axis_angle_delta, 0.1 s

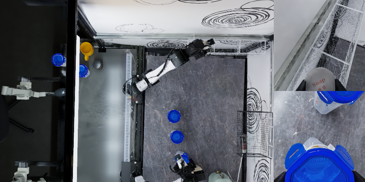R 309 -162 179, -3 37 -93, 85 50 17, 85. L 386 547 421, 71 34 -62, 43 -90 0, 40. Camera 23 256 2016, -1 2 -100, 100 2 -1

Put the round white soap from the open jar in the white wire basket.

right position: -0.2 0.0 -1.7; rotation: -0.26 0.96 0.01 3.7; gripper: 8.0
left position: 0.2 0.5 -1.5; rotation: -0.35 0.86 0.36 2.8; gripper: 3.3
